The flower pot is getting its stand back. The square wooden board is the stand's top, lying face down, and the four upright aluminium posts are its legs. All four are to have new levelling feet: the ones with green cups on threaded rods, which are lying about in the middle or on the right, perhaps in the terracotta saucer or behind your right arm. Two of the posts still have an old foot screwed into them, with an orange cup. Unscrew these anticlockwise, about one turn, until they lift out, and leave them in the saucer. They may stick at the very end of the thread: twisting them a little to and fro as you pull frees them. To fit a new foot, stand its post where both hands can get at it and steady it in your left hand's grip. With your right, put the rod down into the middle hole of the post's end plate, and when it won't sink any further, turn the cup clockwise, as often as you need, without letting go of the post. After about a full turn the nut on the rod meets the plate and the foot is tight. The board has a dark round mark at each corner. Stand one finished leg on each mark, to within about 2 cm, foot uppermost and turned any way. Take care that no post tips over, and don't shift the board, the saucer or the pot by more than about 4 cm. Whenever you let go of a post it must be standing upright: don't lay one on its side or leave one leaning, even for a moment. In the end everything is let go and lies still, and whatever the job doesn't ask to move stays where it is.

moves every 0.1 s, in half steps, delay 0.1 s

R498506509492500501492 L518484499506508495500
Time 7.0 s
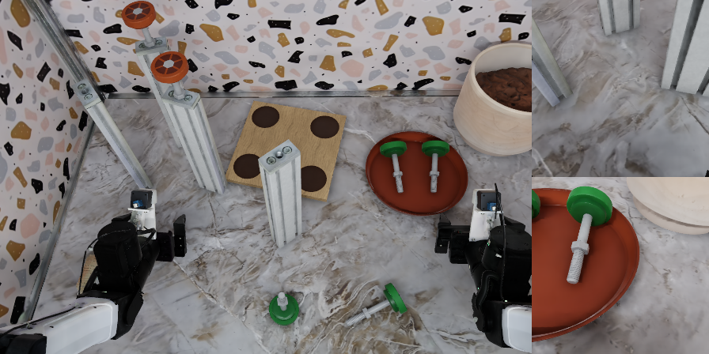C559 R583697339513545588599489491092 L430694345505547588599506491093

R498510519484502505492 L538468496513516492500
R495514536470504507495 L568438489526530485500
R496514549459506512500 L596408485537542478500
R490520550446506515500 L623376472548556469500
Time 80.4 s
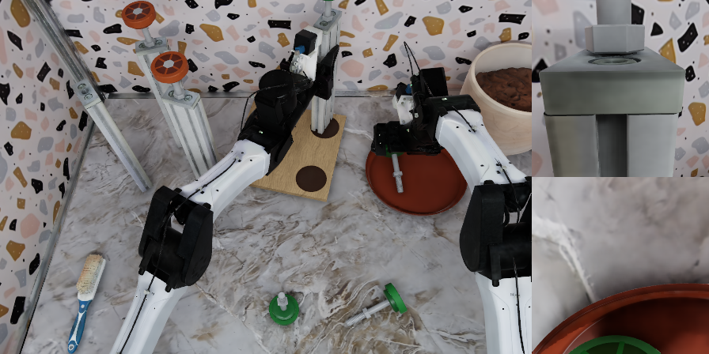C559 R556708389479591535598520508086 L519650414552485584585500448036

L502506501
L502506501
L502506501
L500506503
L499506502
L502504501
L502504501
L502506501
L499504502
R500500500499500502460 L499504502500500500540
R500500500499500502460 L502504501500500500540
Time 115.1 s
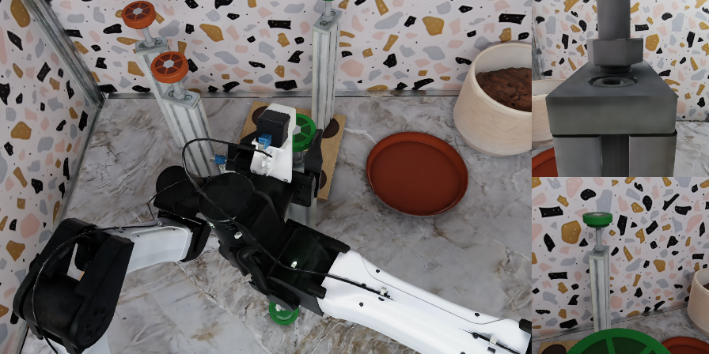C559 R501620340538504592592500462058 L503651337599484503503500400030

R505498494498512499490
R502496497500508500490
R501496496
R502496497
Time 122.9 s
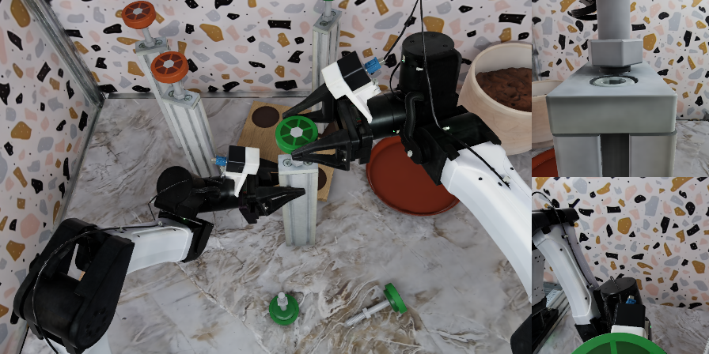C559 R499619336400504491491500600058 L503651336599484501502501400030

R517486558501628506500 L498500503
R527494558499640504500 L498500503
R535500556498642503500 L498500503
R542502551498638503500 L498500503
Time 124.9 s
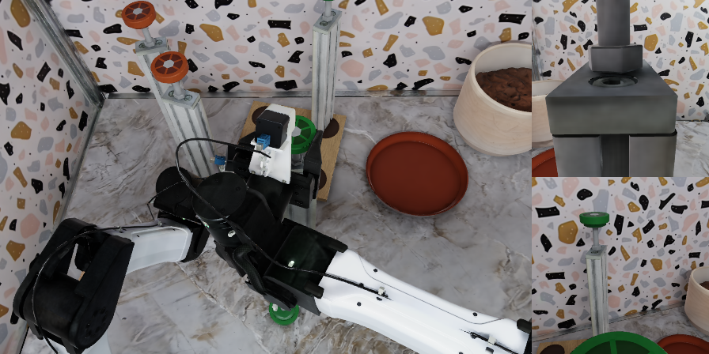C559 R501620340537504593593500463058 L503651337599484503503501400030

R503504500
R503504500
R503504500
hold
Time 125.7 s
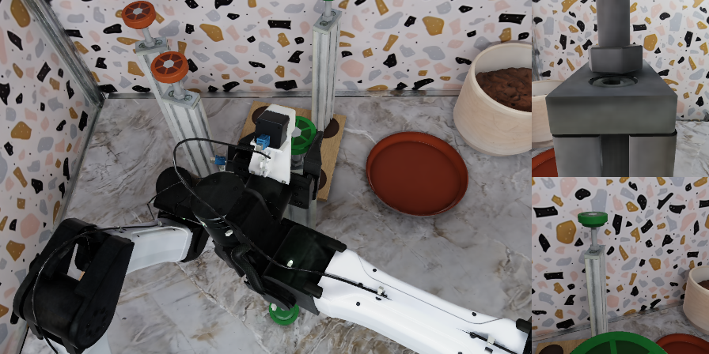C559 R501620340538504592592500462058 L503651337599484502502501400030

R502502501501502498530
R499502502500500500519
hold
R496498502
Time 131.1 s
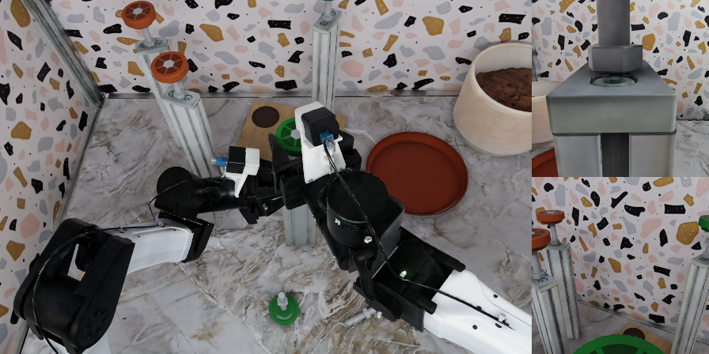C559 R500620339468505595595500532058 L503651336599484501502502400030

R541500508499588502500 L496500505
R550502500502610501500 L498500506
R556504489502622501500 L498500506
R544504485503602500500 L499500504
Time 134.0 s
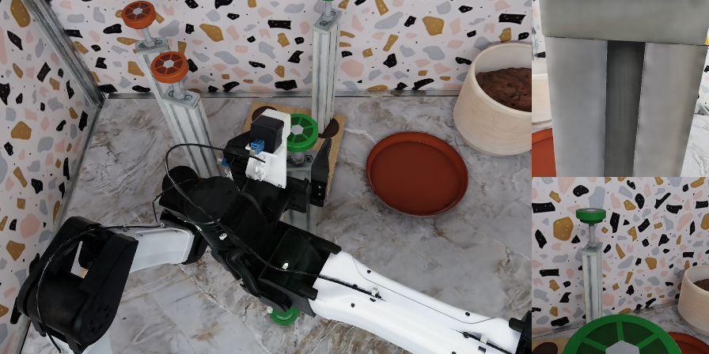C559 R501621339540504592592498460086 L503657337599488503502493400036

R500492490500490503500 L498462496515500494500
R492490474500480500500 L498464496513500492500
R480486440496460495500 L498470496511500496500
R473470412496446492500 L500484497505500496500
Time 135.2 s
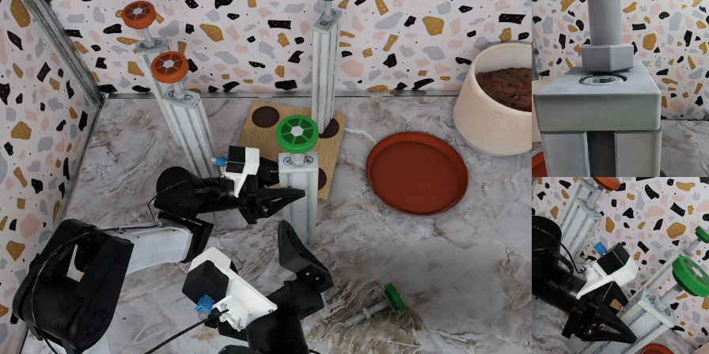C559 R485625294474522594568435534086 L503652336599484502502501400036

R504568431498444376500 L500506503
R509580452498448376500 L499506502
R513600482493452372500 L500506500
R513620502491454368500 L502506501
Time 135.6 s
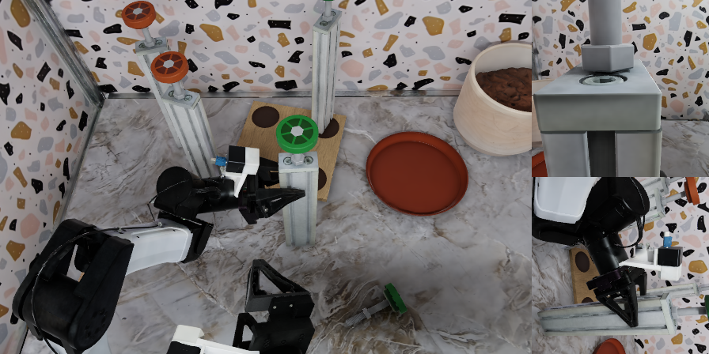C559 R485634286468540586513412546086 L503652336599484502502501400036

R520634520486458365500 L502506501
R529638534485460364500 L500506500
R530632530482458364500 L499504502
R532626524481456366500 L500504500
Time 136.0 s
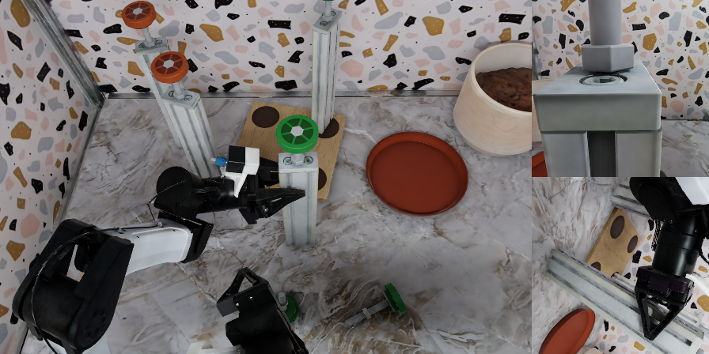C559 R486654292489560579451428548086 L503652336599484502502501400036

R533614512480454370500 L502504501
R534602508480454373500 L502504501
R532582504482462394500 L500504500
R529564504483470412500 L499504502
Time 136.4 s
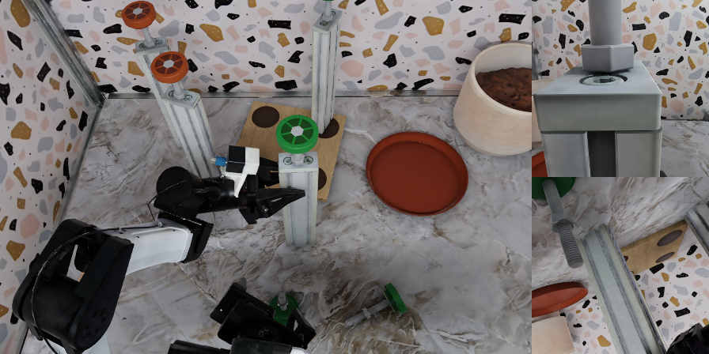C559 R487672296511567574412473539086 L503652336599484502502501400036

R528542503488480436500 L500504500
R525526504490486453500 L500504500
R522514501494492468500 L502504501
R520508500497496478500 L500504500
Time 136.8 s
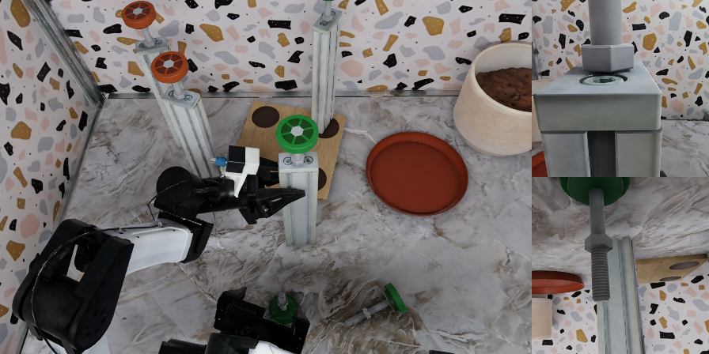C559 R488678297520567572406494532086 L503652336599484502502501400036

R518504499498498483500
R520502497498498483500
R520502497498498483500
R520502497498498483500
R520502497498498483500
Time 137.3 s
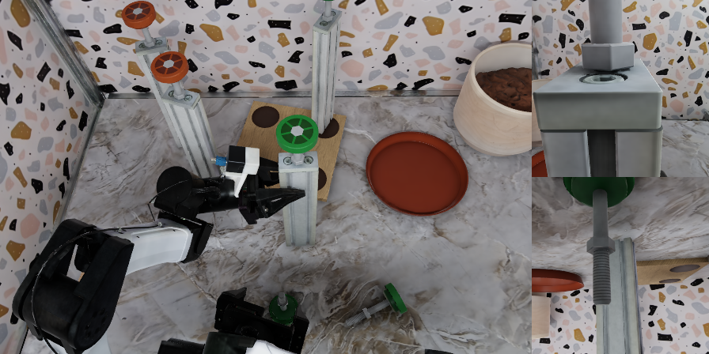C559 R488678297521567571405495532086 L503652336599484502502500400036

R518500499498498486500
R513498500500498490500
R509498502
R504498501
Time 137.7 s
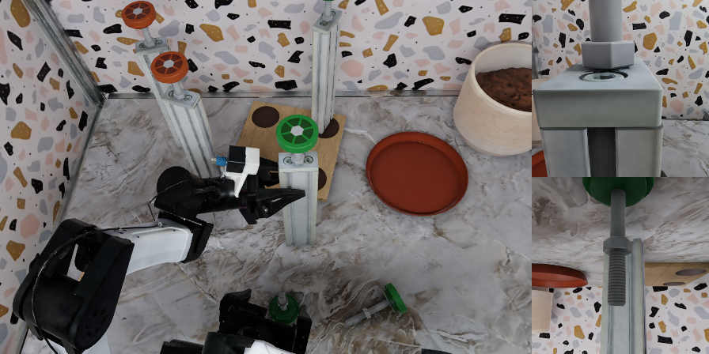C559 R490678296524566571405501531086 L503652336599484502502500400036

hold
hold
hold
hold
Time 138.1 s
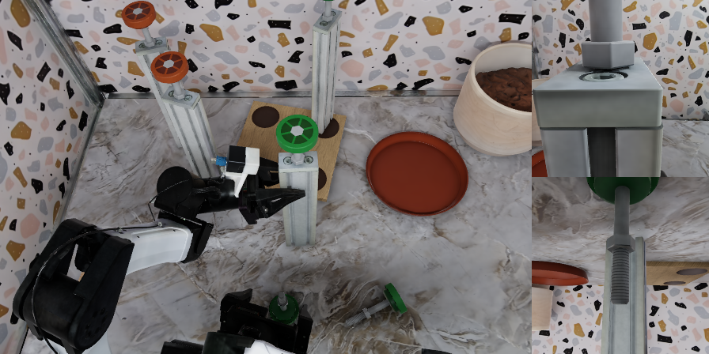C559 R491678296524566571405502531086 L503652336599484502502500400036

R500500500500500500468 L500502500500500500464
R500500500499502502468 L500502500500500500464
R500502500499500502481 L500502500499502502470
L501502498499502502470
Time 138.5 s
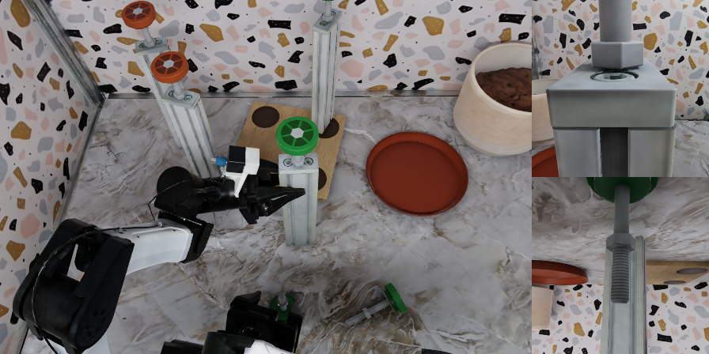C559 R491678297524566571405502531056 L503652337599484502503500400030

L500502500499502502470
hold
R497514500 L497468500512498494490
R493528500500500503500 L494436498525494486490
R489550502 L491392496533492480490
R485568506501500506500 L487350490541490476490
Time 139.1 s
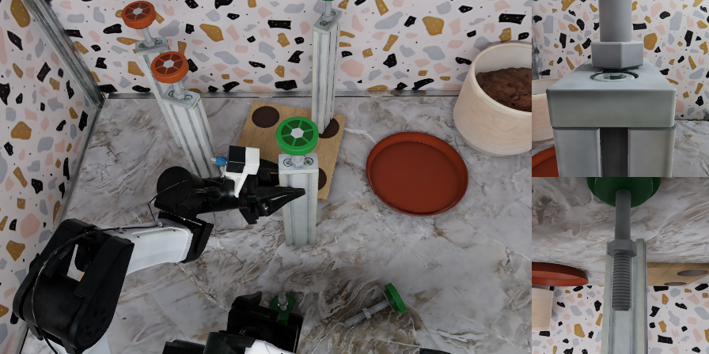C559 R491680297524566571405502531056 L503652337599484502503500400030

R485584514501500506500 L480312490542484474490
R486588522501500508500 L471276488546478472490
R489572524501500508500 L456252495554462465490
R494552525501498506500 L445242504562446461490
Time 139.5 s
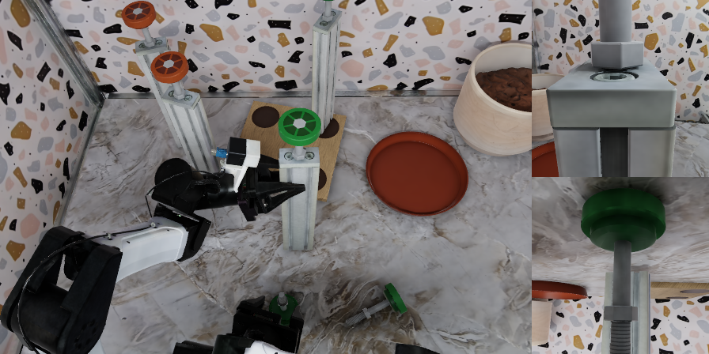C559 R492693299525566571405502532056 L503644337599486505505496400030

R494532518 L444262528564434458490
R498524513502498501500 L446286549561428455490
R497516508 L462304581559422451490
R499510504500500500500 L476304599557418447490
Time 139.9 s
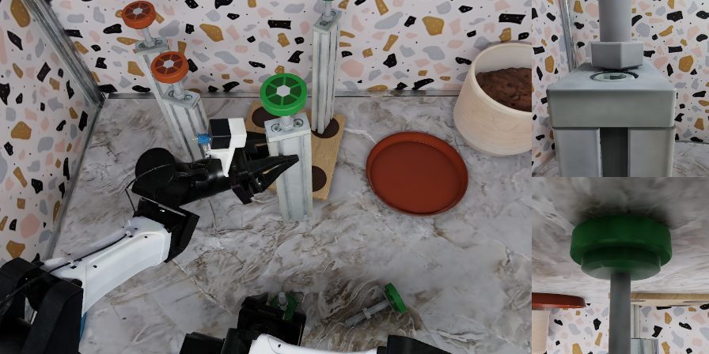C559 R492696301524566571405501531056 L499632344594480528529504404030

R500508503 L491298603556420445490
R500508503 L497294595555426443490
R500508500 L486296562556440445490
R498508499 L473292532558452446490
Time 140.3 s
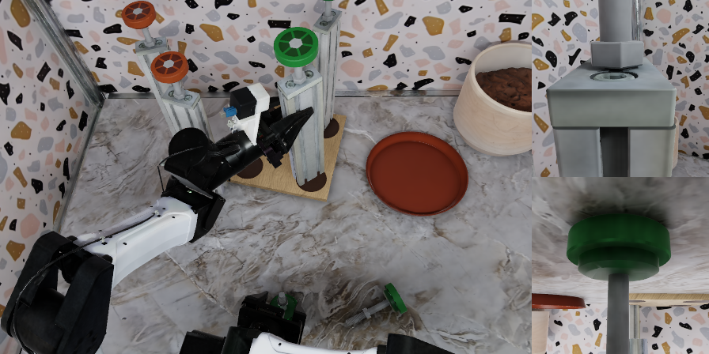C559 R492696302524566571405501532056 L508631365581475553556504417030

R498508499 L459290502563464449490
R498508499 L454286481566474452490
R498508499 L452282464566482455490
R498506499 L453280450568488456490
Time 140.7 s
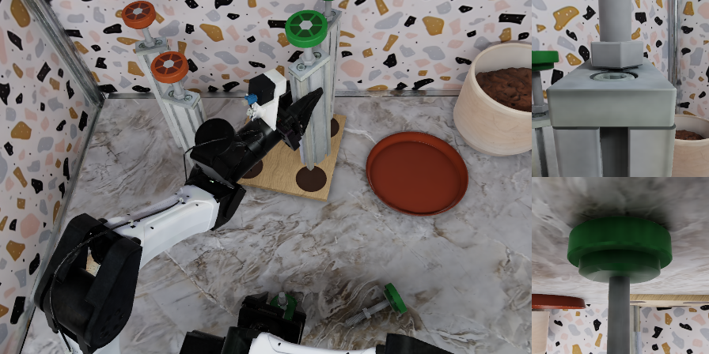C559 R492697302525566571405501532056 L509633373574474562565502424030

L453278442568490456490
L454276438568492456490
L454276438568492456490
L451274438570492457490
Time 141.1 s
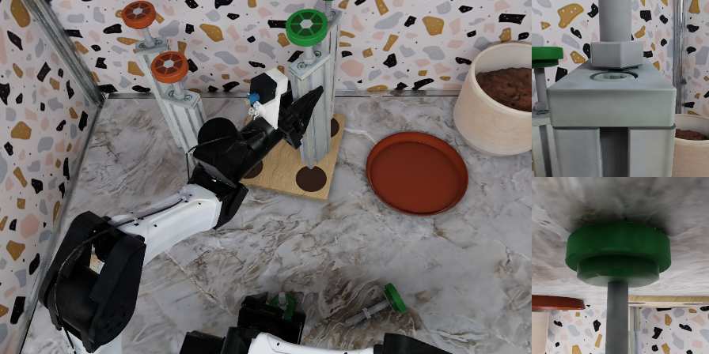C559 R492698302524566571405501532056 L510634373573474563566502425030

L451290438570492457490
L451312438570492457490
L453344440566494459490
L457374443558496463490
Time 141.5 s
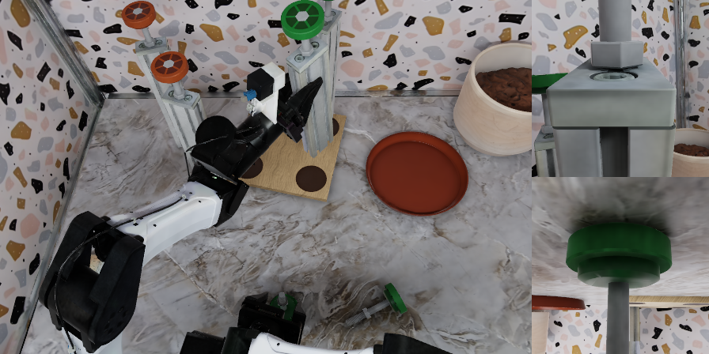C559 R492698302524566571405501532056 L508627373570465562567505426030

L466404452547496470490
L473432462537496478490
L480454473528496483490
L483468480522498487490
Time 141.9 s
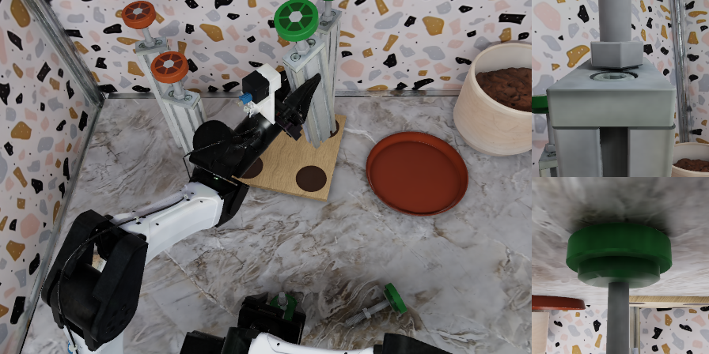C559 R492698302524566571405501532056 L508627372570462561568506427030

L488484486514498491490
L493498492508498496490
L497524500499498502490
L501548506492498507490
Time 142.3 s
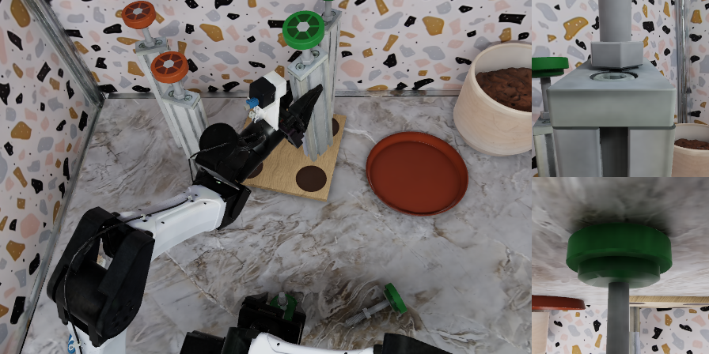C559 R492698302524566571405501532056 L510637375572472564567503426030

L502566507486498509490
L502576507483498512490
L497532500
L497512498
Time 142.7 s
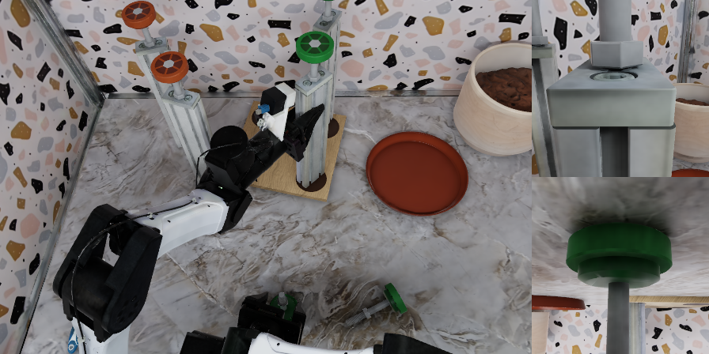C559 R492698302524566571405501532056 L511649376573485567567499426030

L497512498
L497512498
L497512498
L497512498
L497512498
L497512498
L498512499
L500510500
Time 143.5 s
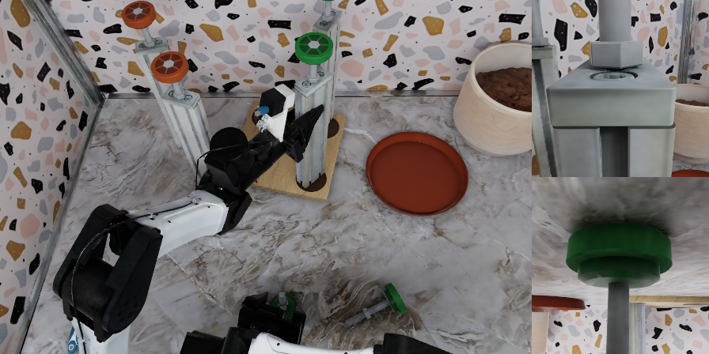C559 R492698302524566571405501532056 L510649376573484567567499426030

L499510502
L500510503
L500510503
L500510503
L500510503
L500510503
L500510503
L500508503
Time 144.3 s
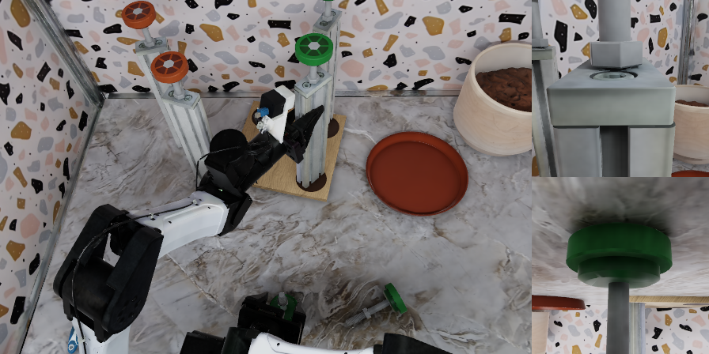C559 R492698302524566571405501532056 L510649375573484567567500426030

L502508501
L502508501
R500500500500500500460 L502508501497500500514
R500500500500500500460 L500508503497500500506
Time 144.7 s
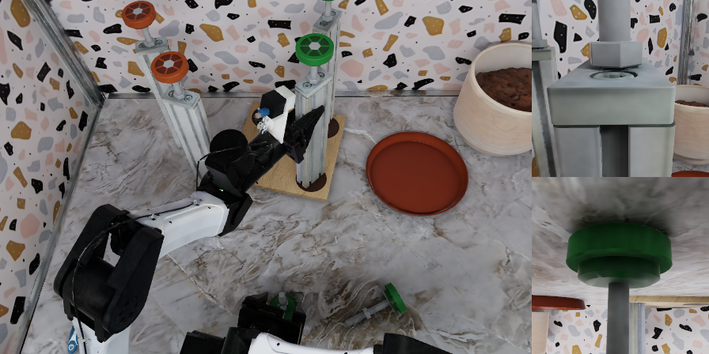C559 R492698302524566571405501532038 L510649375573484567568500426030

R500500500500500500462 L499508502497500500505
R500500500500500500479 L501506498
R500500500500500500480 L502502497496504499500
R500500500500500500480 L502502497496504499500
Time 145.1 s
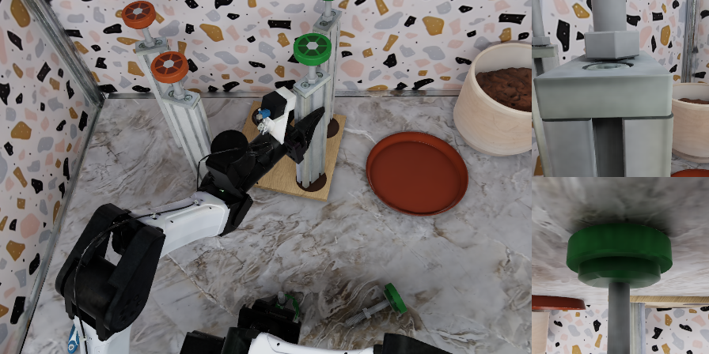C559 R492698302524566571405501532020 L510650376572484568569502427036

L502502497496504499500
R503484500497500500490 L504502495
R504468498494500501490 L502502497
R505452494484502511490
R507434488473506520490
R500430480454508541490 L502498497
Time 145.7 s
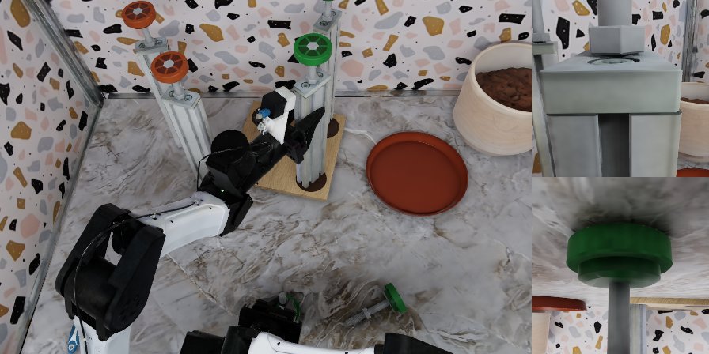C559 R493697301525570567406502533020 L510650376572485567568500427036

R489428474444510558490 L502496497
R480446467433510570490 L501496498
R472470461423508573490 L498494499
R466496455416506572490 L498494499
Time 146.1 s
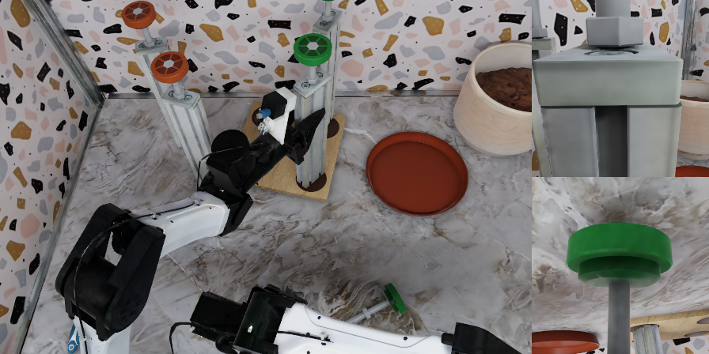C559 R495689300509590543411488543020 L511651376573486567568500426036

R460510453412504574490 L500494497
R454508455411504579490 L500494497
R447498458413506583490 L498494499
R440486460414506585490 L498494499
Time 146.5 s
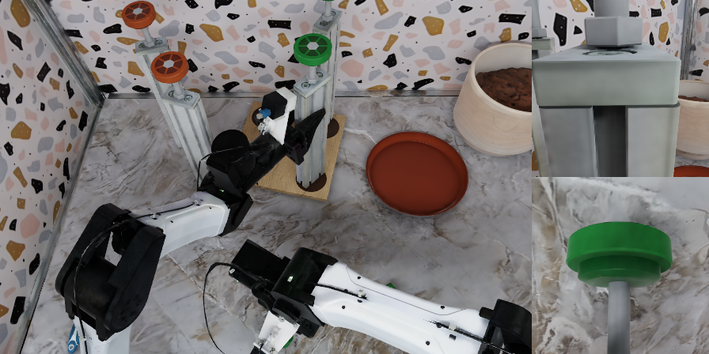C559 R496698296486599503421487559020 L511651376573486567568500426036

R433476463417506588490 L498494499
R425482464416506582490 L498494499
R422494464415506577490 L498494499
R420510467419506565490 L498494499
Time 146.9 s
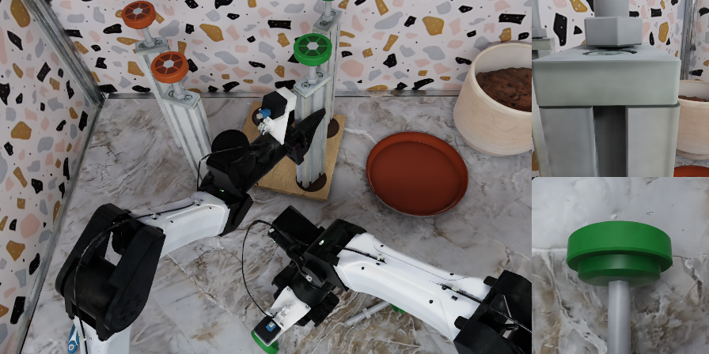C559 R492702294456585470431490572020 L511651376573486567568500426036

R423514470425506557490 L500494500
R433510480445504544490 L500496500
R444506491464502535490 L500496500
R460504500482502524490 L500494500
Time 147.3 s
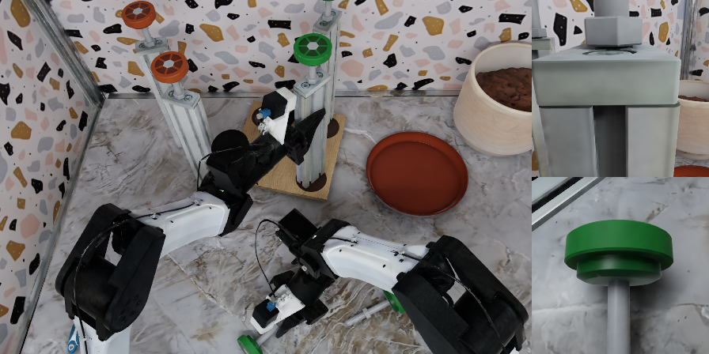C559 R486710291443564449436503576021 L511651376573486567568500426036

R469504502492500517490 L498496499
R477502500496500512490 L498496499
R484504495496498509490 L500496500
R485504496497498508490
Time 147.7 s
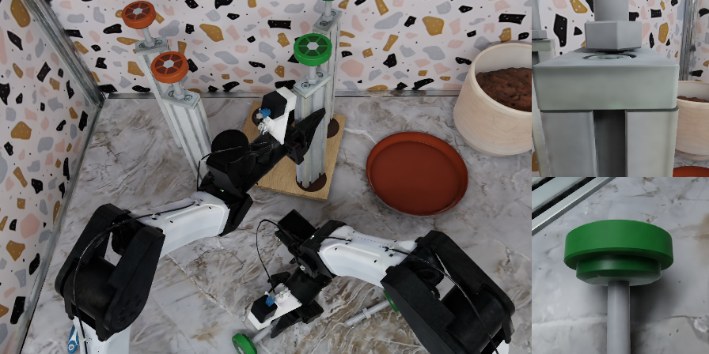C559 R484711291440561448436502577021 L511650376573485567568500426036

R485504496497498508490
R488504496498498506490
R488504496498498506490
R488504496498498506490
R488504496496498505490
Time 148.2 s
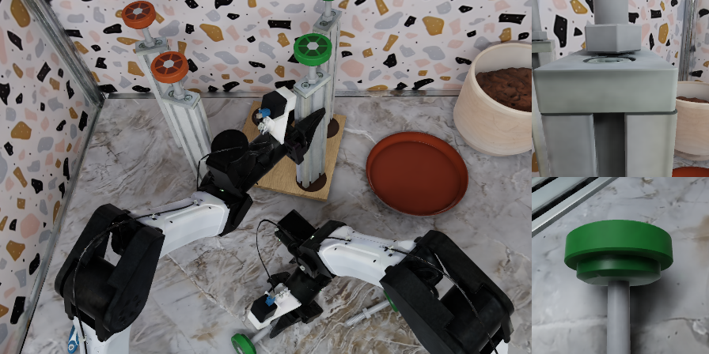C559 R484711291439560448436502577020 L511650376573485567568500426036

R491504498
R496504499
hold
R503504500
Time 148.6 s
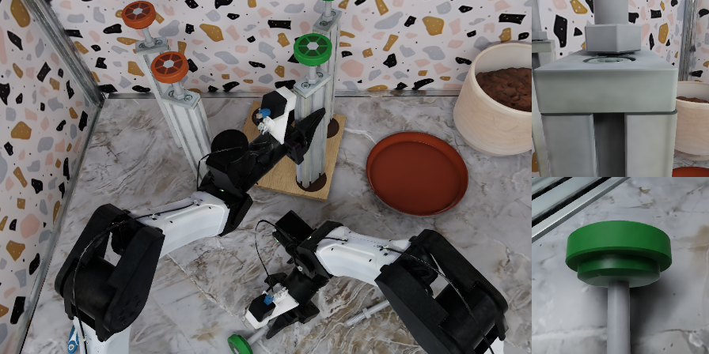C559 R482711291438557446435502576020 L511650376573485567568500426036

R503504500
R503504500
R503504500
hold
R503504500
hold
R503504500
hold
R503504500501500498540 L500500500501500498540
R503504500501500498540 L500500500501500498540
R501500498501500498540 L500500500500500500539
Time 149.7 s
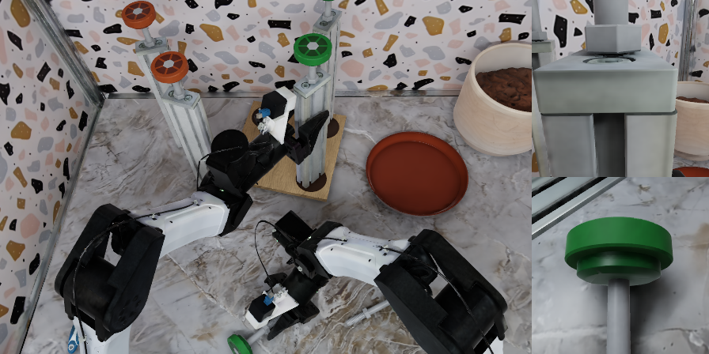C559 R482712291439558446435501576057 L511650376573485567568500426075

R502488501500502500530 L500502500500500500518
R503490502500502500525 L500502500500500500509
R503490502500502500512
R503490502
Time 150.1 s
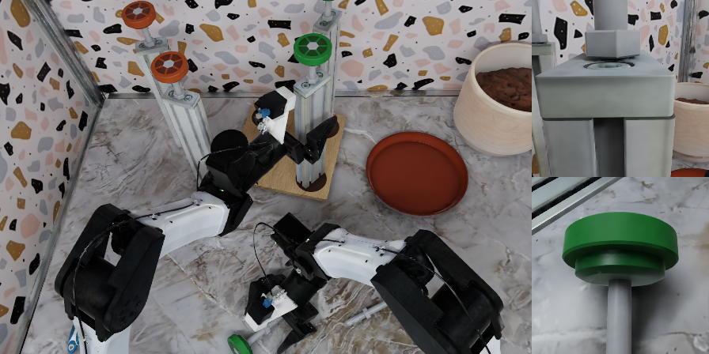C559 R482712291439558446435501576086 L511650376573484567568500426092

R503490502
R503490500
R506470505500504497500 L494502495
R510450507499508494500 L486500492
R513414520501522488500 L478498483
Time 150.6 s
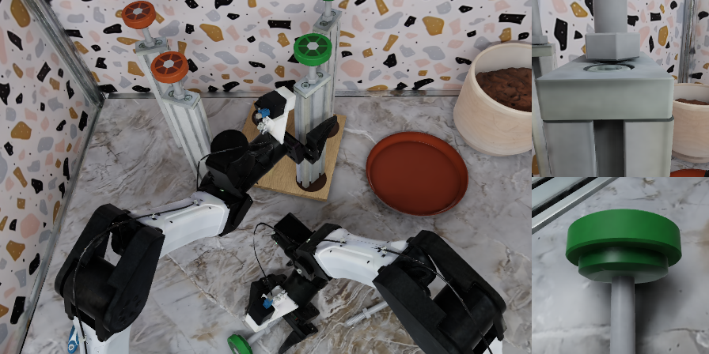C559 R483712291441561448436503576086 L510650375573485567568500426092

R512384531506536485500 L469492474
R509350544515564484500 L460478470
R507336555519586482500 L455468466
R510328557522606491500 L452468464
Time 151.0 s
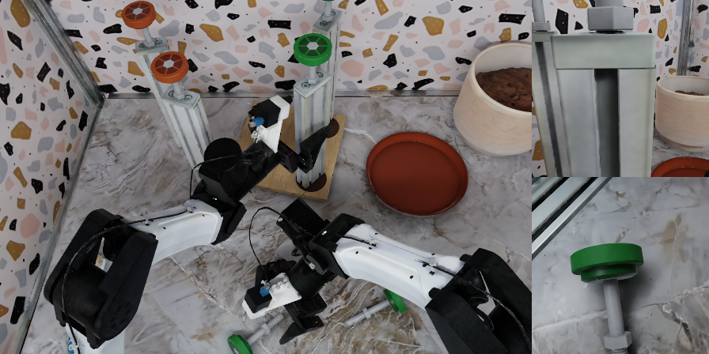C559 R487692295438571468457503590086 L506651371573486567568500427092

R507326565526616502500 L452472461502500497500
R514328558528620516500 L447476450501496498500
R522326561532622527500 L440476443501492498500
R533322562537622540500 L421478429502480497500
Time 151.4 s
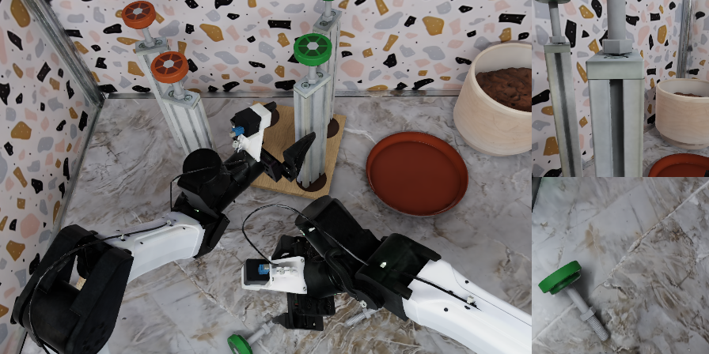C559 R491667299434573517511487599086 L499648363572486568569500427092

R543314562540622550500 L406476422506470495500
R555310556543618562500 L384486428506460495500
R566304552546616572500 L374492438507456498500
R576308542547610578500 L366500465506460499500
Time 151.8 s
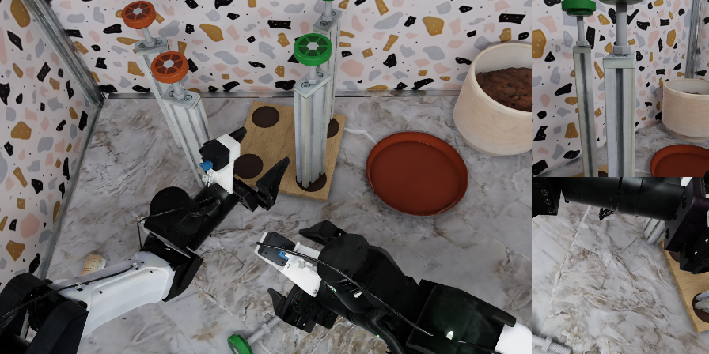C559 R498643303444552564563476574086 L484646349562484577578499437092

R582312534547604580500 L361506489503466502500
R570338523541584573500 L361508519500472503500
R558358513535566564500 L369514532498478503500
R540384507527546550500 L395514534496484502500
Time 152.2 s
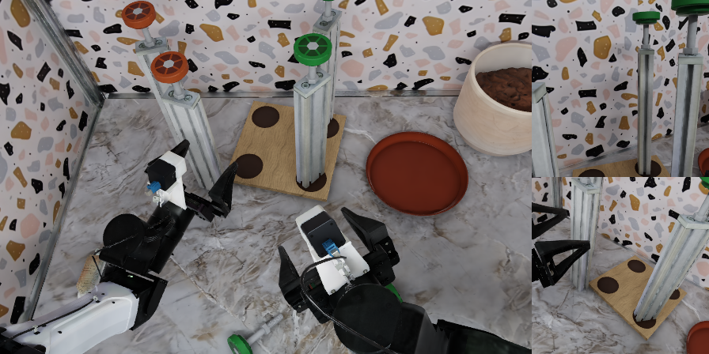C559 R507626305467525591591484538086 L459645351545482588589501455092

R526400502520530543500 L416516532493488500500
R512418501515514534500 L448516523493494500500
R498434499512504527500 L463516520493498500500
R494446498509500522500 L481516516493500500500
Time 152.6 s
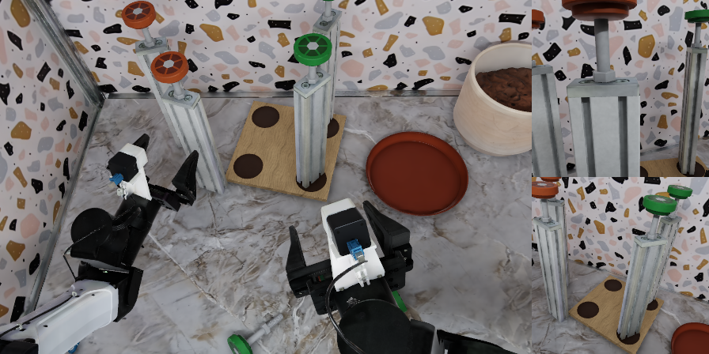C559 R510620305476517596596490526086 L447646354537482591593501462092

R492448497507498520500 L488512513
R492452497507498520500 L497508510
R491452498508498519500 L497508510
R491452498508496519500 L497508510
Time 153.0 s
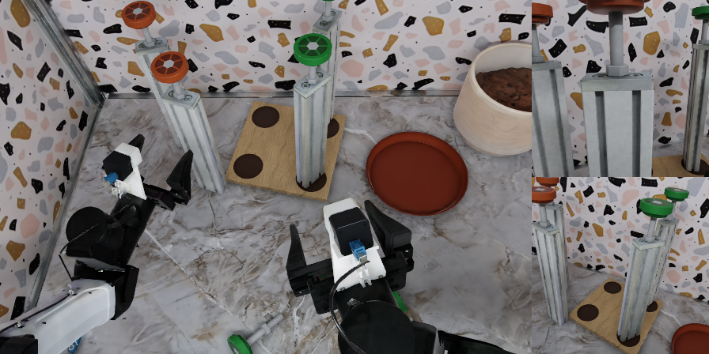C559 R510619305477517596596491525086 L446646355537483591593500462092

R491452498507496518500 L497508510
R493456500505496516500 L497506510
R494468498506496512500 L498506509
R494486498504496505500 L500506507
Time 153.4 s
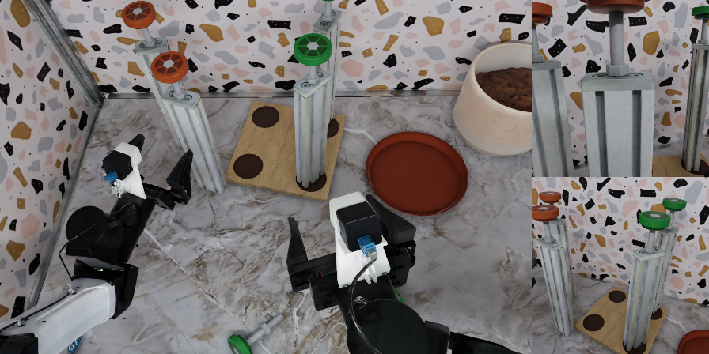C559 R510613305475512596597498525086 L445646355538483591592500462092

R494500498 L501508506
R496506499 L499508504
R498508499 L499506502
R498508499
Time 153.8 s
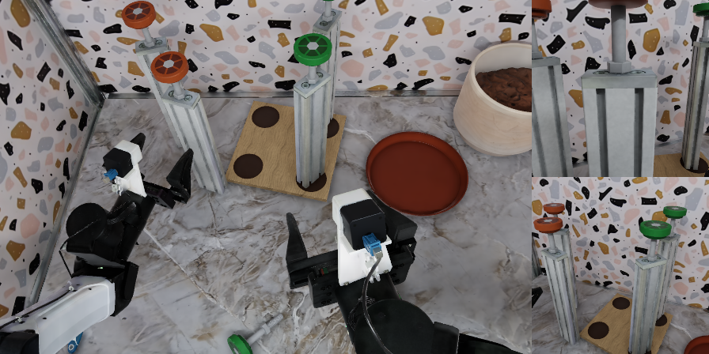C559 R509612305474510596597499526086 L445647356538485591592499462092

R500508500
R500508500
R500508500
R502506501
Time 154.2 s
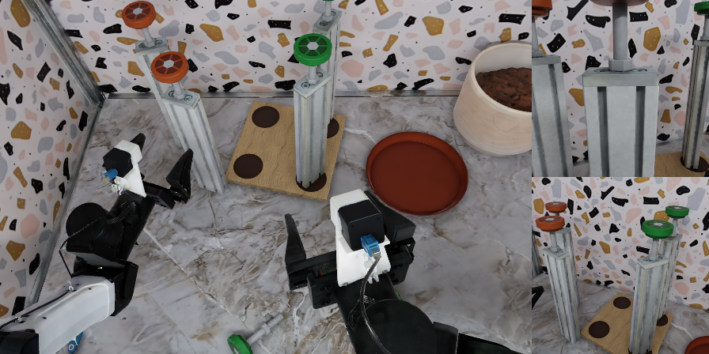C559 R509613305474511596596498526086 L445647356538485591592499462092

hold
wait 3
L504500505
L504500511
L508500523
